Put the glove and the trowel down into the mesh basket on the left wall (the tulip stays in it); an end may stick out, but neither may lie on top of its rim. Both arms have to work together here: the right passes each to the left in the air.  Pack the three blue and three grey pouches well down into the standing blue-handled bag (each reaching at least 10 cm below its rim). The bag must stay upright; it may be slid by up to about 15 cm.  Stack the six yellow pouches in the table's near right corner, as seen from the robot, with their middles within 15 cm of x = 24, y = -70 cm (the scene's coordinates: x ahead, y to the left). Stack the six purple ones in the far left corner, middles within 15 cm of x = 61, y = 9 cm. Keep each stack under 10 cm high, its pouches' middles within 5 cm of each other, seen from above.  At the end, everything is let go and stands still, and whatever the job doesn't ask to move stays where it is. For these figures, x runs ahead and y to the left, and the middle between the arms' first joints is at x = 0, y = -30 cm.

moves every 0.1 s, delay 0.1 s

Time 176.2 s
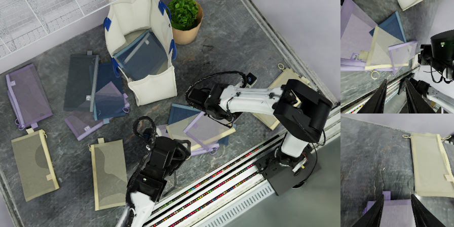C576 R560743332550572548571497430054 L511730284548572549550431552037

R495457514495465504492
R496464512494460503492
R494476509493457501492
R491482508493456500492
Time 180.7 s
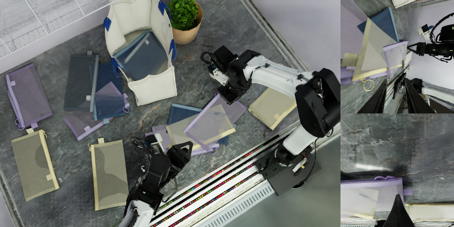C576 R552749331505600496577499564000 L514734284558551564533414538037

R513519481493499495500 L501495503
R512515482493499496500 L501496503
R511511484494499496500 L500497502
R509508485494499497500 L500498501
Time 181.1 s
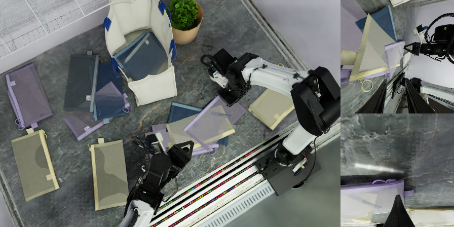C576 R553752330506600495577499564000 L515733285559549564532413537037

R510508485494499496500
R509508485494499496500
R510508485494499496500
R510508485494499496500
R510507486494499496500
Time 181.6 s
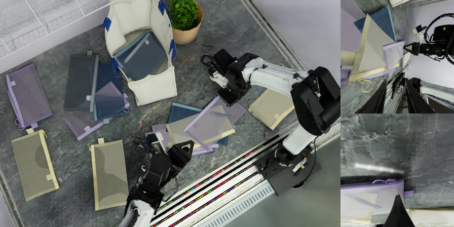C576 R553753330506600495577499564000 L515733285559549564532413537037

R510507486494499496500
R510507486494499496500
R510507486494499496500
R510506486494499496500
R510506486494499496500
R510506486495499496500
R510506486494499496500
R510506486494499496500
R510506486494499496500
R510506486494499496500 L506503506502501500500
R510506486494499496500 L512505513503503499500
R510506486494499496500 L516510518503504499500
R510506486494499496500 L518514519503504499500
R510506486494499496500 L513516512504503499500
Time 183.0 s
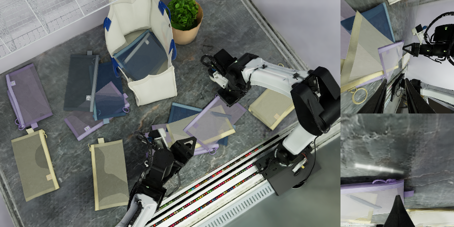C576 R553753330506600495577499564000 L518735289560548564532412536037

R510506486494499496500 L509518507505503499500
R510506486494499496500 L503527501502502500500
R510506486494499496500 L501535496498502502500
R510506486494499496500 L499529493498502502500
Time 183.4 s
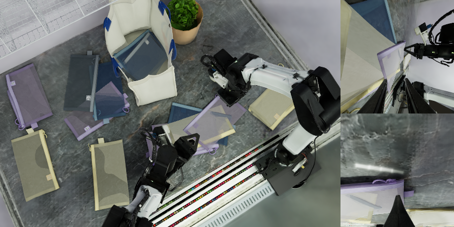C576 R553753330506600495577499564000 L520740292561547564532412535037

R510506486494499496500 L499520492
R510506486494499496500 L502512496
R510506486494499496500 L505513500499501502500
R510506486494499496500 L507514502498501502500
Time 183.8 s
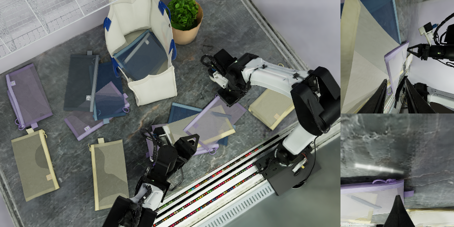C576 R553753330506600495577499564000 L521744292561547563532412535037

R510506486494499496500 L509512506
R510506486494500496500 L509513506497500502500
R510506486494500496500 L509514506496500502500
R509507486494500496500 L507509504496500502500
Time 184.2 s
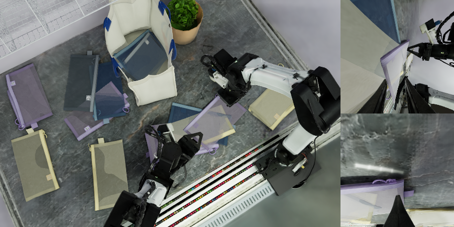C576 R553753330506600495577499564000 L524744294562548562533412534037

R509507486494500496500 L505505502496500502500
R509507486494500496500 L506494504499500500500
R509507486494500496500 L509483508503500498500
R509507486494500496500 L510474510509500492495
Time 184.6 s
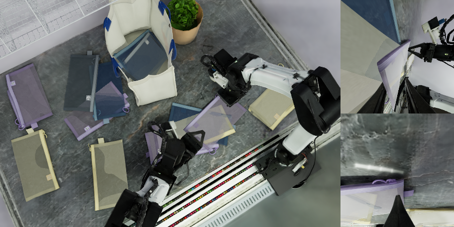C576 R553753330506600495577499564000 L526745296562550561534414537037

R509507486494500496500 L511467513516500487495
R509507486494500496500 L509477510515500487492
R509507486494500497500 L507493505512500489492
R508508486494500497500 L504504499506501493492
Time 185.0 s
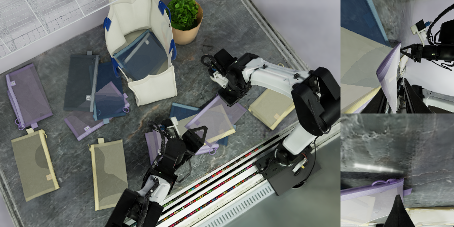C576 R554752330506600496577498564000 L528739299564540566528408529028

R508508486494500497500 L502505497503501495492
R508508486494500497500 L502500496502501497492
R508508486494500497500 L502501496502501497492
R508508486494500497500 L501502496502501498492
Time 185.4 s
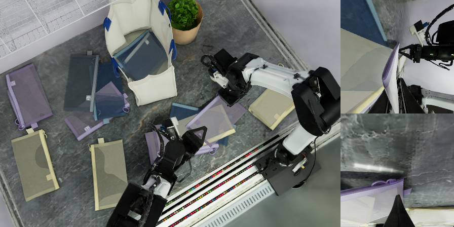C576 R554752330506600496577498564000 L528740299565536567525407527017

R508508486494500497500 L501502496502501498493
R508508486494500497500 L501502496501501499495
R508508486494500497500 L502501497501501499495
R508508486494500497500 L502500498500501499495
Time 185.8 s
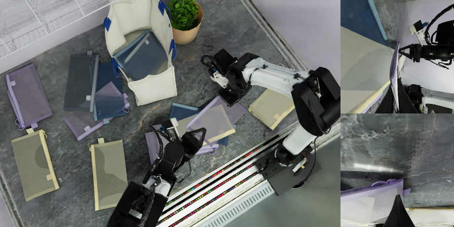C576 R554752330506600496577498564000 L528740299565534568523406525005

R508508486494500497500 L502501498
R508508486494500497500 L501503498
R508508486494500497500 L501503498
R508508486494500497500 L501504498
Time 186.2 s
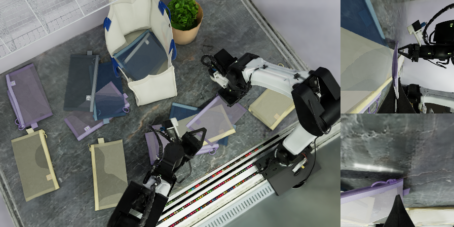C576 R554752330507600496577498564000 L528739299566533568522406524003

R511502482492500495500 L501501498499501500506
R514496479490500493500 L502498498
R515478477489499493500 L502480499504501495500
R515460477488499492500 L502462500508501491500
R512445485491497496500 L498451501510499489500
R507435496496496500500 L496443504512498489500
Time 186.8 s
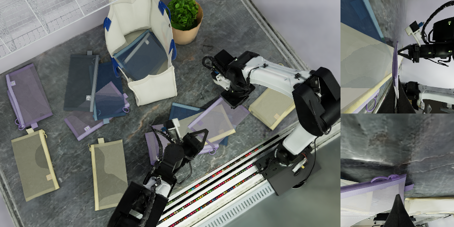C576 R557748326514598487576498565000 L529737297569530566520405522003

R521435502498495502500 L496454505510498491500
R536439505497496501500 L495467505508498494500
R545444511500500502500 L495480505505497496500
R544446516504502503500 L493487505503497498500
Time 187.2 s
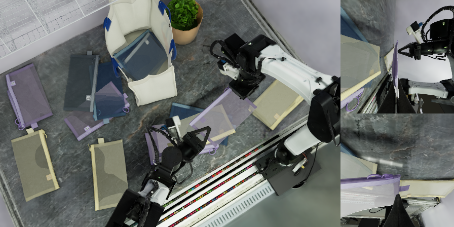C576 R562732329512598486575500566000 L530727298571519568513402514003

R528459510505500503500 L493488505502497498500
R515472503503498502500 L493490504501497498500
R505484497501497501500 L495491503501497499500
R502489497 L495493503501497499500
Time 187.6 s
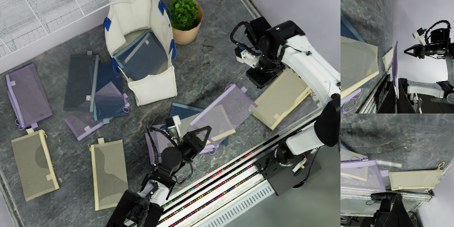C576 R571723334509599489577500563000 L530725298571517568512402513003

R501489499 L496497503
R501489500 L496501503
R500489500 L497502502
R500492500 L497502502
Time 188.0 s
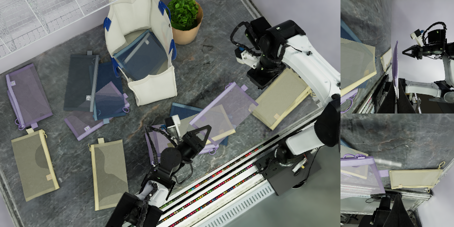C576 R572721333510599488576500565000 L530723298571516569510401512003

R500495500 L499502501
hold
hold
hold
